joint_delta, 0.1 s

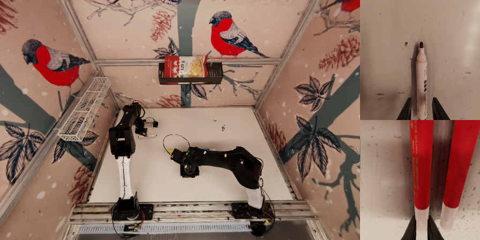R joints 60 115 79 -54 0 60, 180 11 14, -1 -1 -100, 1 -100 1, 14. L joints 4 136 119 -72 11 89, 463 303 42, 0 -17 -98, -100 -8 2, 26. Camera -118 64 881, 64 0 -77, -1 -100 0

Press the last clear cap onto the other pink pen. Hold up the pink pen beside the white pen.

R499502503499500498513 L500500500500500500501
